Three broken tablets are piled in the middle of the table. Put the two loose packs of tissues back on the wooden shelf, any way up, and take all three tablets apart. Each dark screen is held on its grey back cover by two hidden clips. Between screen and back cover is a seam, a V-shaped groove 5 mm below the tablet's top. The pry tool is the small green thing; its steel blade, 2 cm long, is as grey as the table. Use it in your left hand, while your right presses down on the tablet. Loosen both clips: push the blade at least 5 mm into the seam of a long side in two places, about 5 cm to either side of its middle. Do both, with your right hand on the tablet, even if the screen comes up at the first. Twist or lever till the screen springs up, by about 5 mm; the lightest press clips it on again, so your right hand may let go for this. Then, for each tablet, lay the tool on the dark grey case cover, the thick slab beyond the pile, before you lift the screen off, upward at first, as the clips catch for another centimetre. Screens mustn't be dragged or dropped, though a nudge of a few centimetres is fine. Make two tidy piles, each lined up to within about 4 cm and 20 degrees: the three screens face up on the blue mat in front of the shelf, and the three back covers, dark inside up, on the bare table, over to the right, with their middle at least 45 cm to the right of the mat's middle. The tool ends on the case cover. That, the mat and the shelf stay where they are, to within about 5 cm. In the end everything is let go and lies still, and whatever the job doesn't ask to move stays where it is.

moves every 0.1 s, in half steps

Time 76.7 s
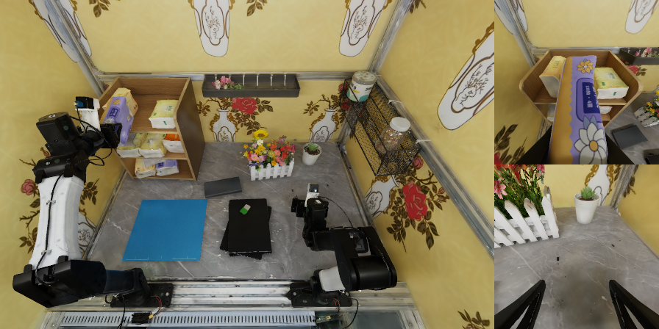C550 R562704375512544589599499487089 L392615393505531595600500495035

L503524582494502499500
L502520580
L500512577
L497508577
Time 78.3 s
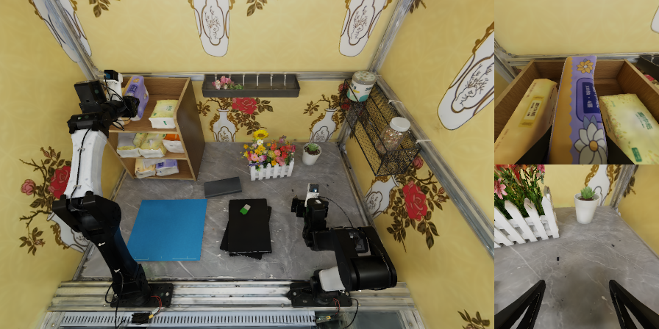C550 R562704375512544589599499487089 L394618429507536593600500493035

L500576503467498499500
L500570503471498501500
L500570500476500501500
L500568500478500501500
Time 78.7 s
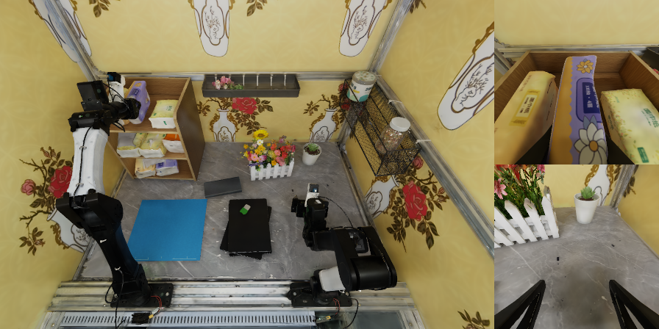C550 R562704375512544589599499487089 L393622429506542590600499493035

L501564502481500501500
L500556500483500500500
L500542500487500502500
L500532500488500501525
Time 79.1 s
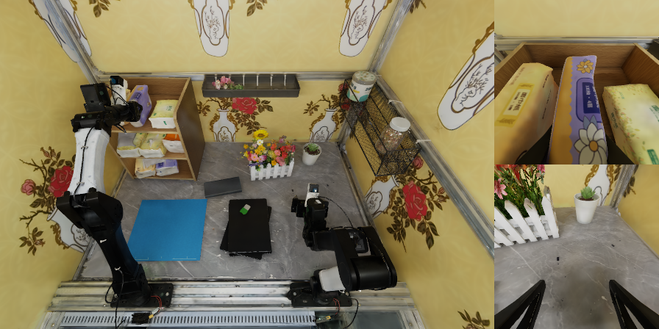C550 R562704375512544589599499487089 L393625429507545589600499493040

L500532500488500501525
L502532499488500501515
L502532499488500501500
L500532500488500501500
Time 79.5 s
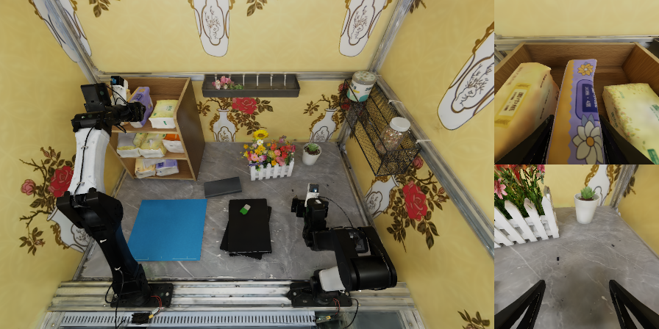C550 R562704375512544589599499487089 L394626429507546589600500493059

L500528500490498500500
L498524501492498499500
L498516501
L498508501
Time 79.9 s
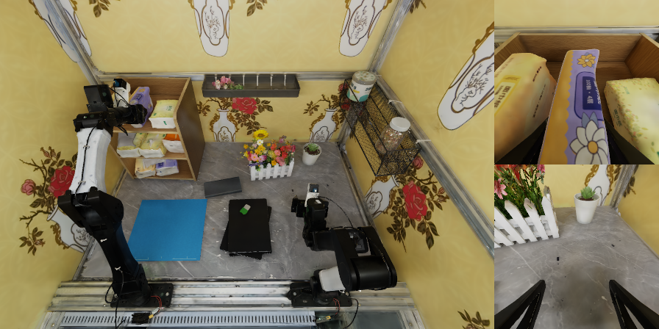C550 R562704375512544589599499487089 L394629429506550587600499493059

hold
hold
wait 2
L498496474
L496494451
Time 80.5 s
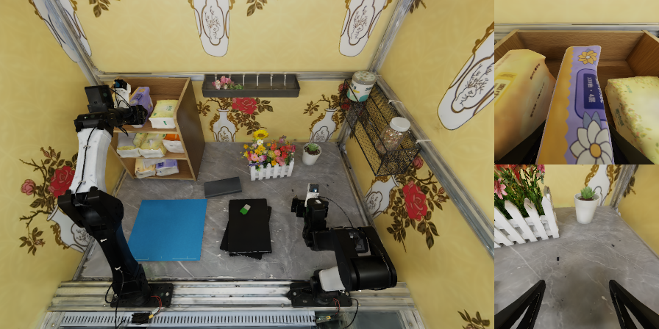C550 R562704375512544589599499487089 L394632428506552585600499493059

L494490425
L498456412511502502500
L490434408518500504500
L489434411520502503500
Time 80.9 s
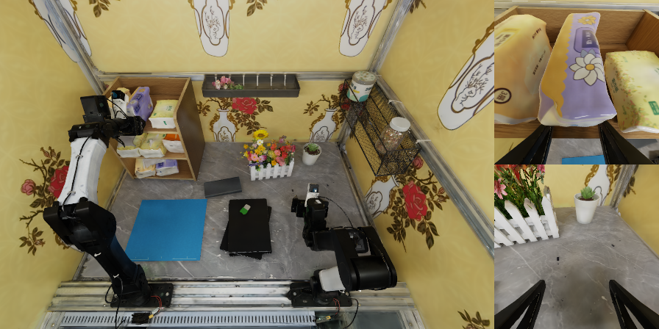C550 R562704375512544589599499487089 L393633416505555584600498495059

L492454424518500494500
L492472439515498487500
L492486456517494473500
L493488470520488460500
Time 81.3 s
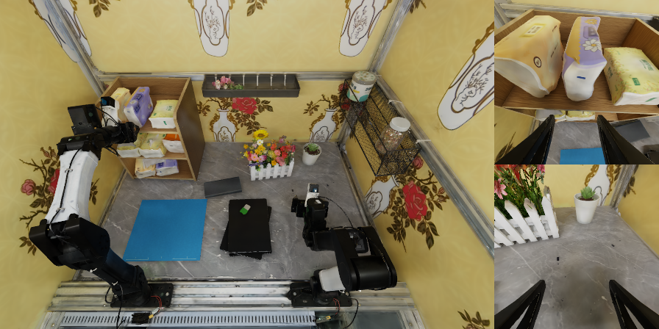C550 R562704375512544589599499487089 L391633407505551586600492498059

L492486476525486452500
L493476480528484450500
L493470480529484449500
L493466480531484448500
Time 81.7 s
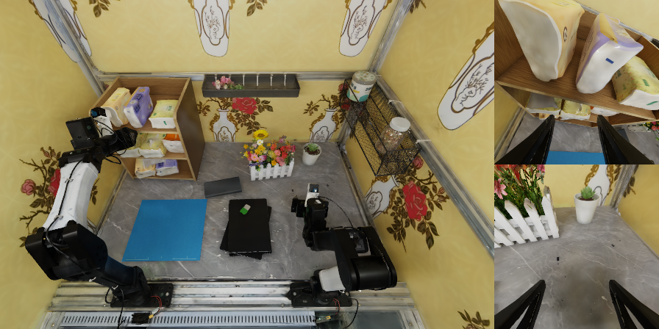C550 R562704375512544589599499487089 L389638404507545589595469508059

L493468480531484448500
L493470480531484448500
L494470482531484448500
L495468484531482448500
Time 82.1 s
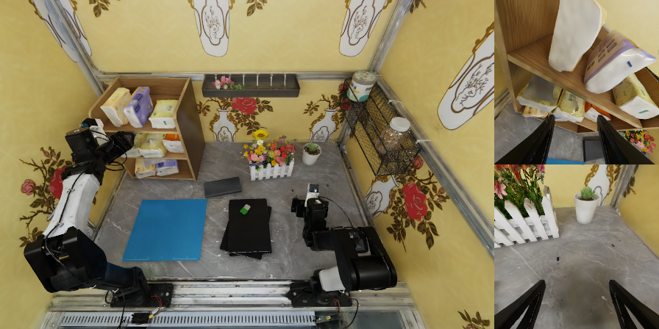C550 R562704375512544589599499487089 L387640402508537592584448514059

L495468486529482449491
L495468489529484449491
L494468492528486447494
L494470495528490447500
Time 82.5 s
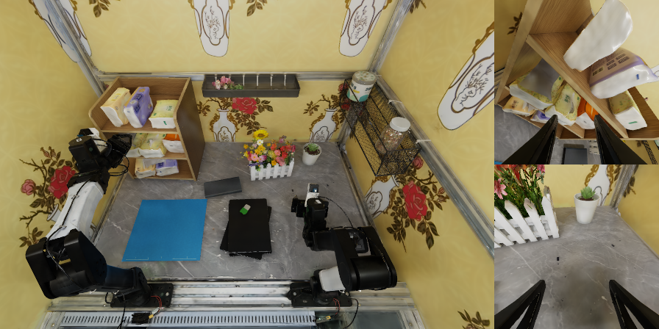C550 R562704375512544589599499487089 L386643402506528596563425518051

L498470497527492445500
L499470498527494445500
L501472502527496445500
L501478504526496444500
